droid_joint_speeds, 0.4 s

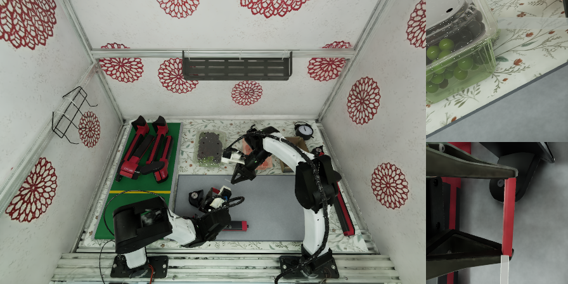R joints 24 118 96 -79 -48 -57, 285 -45 132, -38 63 -68, 86 -4 -51, 2. L joints -69 102 30 41 -56 -3, 252 23 80, 94 -17 -28, -28 -88 -38, 54. Camera -133 32 892, 63 1 -77, 0 -100 -1

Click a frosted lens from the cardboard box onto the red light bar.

[0.05, 0.03, 0.01, 0.08, 0.02, 0.11, 1.00, 0.00, 0.00, 0.00, 0.01, -0.01, 0.00, 0.86]
